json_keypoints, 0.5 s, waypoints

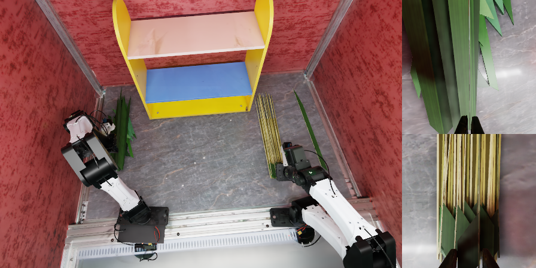R 183 -266 50, 43 3 -90, 6 -100 -1, 21. L 263 451 67, 4 -24 -97, 8 -97 25, 2. Camera -150 47 968, 48 3 -88, 1 -100 -2
{"right": {"points": [131.5, -269.9, 158.4, 182.0, -245.9, 50.3, 184.5, -286.4, 50.1]}, "left": {"points": [257.8, 480.2, 182.9, 263.6, 440.3, 69.4, 261.9, 461.5, 63.9]}}

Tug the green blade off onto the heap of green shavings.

{"right": {"points": [134.5, -269.4, 167.4, 189.5, -257.3, 61.0, 190.4, -277.2, 61.1]}, "left": {"points": [254.7, 480.2, 183.1, 258.8, 437.4, 70.6, 257.2, 456.6, 65.1]}}
